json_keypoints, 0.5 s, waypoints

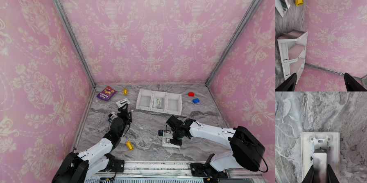R 162 -105 45, 1 18 -98, 99 -13 -1, 21. L 309 196 196, 97 -22 -11, 16 20 97, 80. Camera -134 88 897, 65 5 -76, 5 -100 -3
{"right": {"points": [160.5, -126.0, 162.7, 141.4, -102.2, 44.9, 181.8, -107.5, 44.4]}, "left": {"points": [193.0, 222.2, 209.3, 317.2, 206.1, 244.1, 301.2, 185.6, 147.2]}}

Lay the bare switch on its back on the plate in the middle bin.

{"right": {"points": [169.3, -129.8, 202.2, 158.8, -97.9, 86.6, 178.4, -102.0, 85.4]}, "left": {"points": [193.0, 222.3, 209.3, 317.2, 206.1, 243.9, 301.2, 185.7, 147.4]}}
